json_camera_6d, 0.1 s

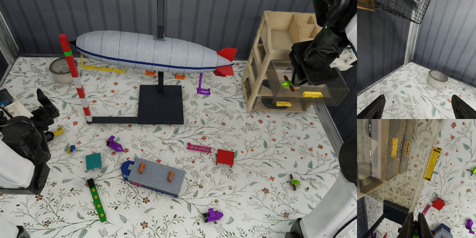R 291 -93 658, -3 38 92, 22 90 -37, 5. L -411 -47 712, -47 -72 51, 88 -45 17, 88. Camera 696, 5 -63 -78
{"right": {"position": [0.291, -0.093, 0.658], "rotation": [0.975, -0.191, 0.111, 0.219, 0.904, -0.368], "gripper": 0.005}, "left": {"position": [-0.411, -0.047, 0.712], "rotation": [-0.106, -0.528, -0.842, 0.878, -0.448, 0.170], "gripper": 0.088}}

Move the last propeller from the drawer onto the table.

{"right": {"position": [0.275, -0.070, 0.633], "rotation": [0.942, -0.272, 0.195, 0.322, 0.898, -0.302], "gripper": 0.000}, "left": {"position": [-0.411, -0.048, 0.712], "rotation": [-0.106, -0.528, -0.843, 0.878, -0.448, 0.170], "gripper": 0.088}}
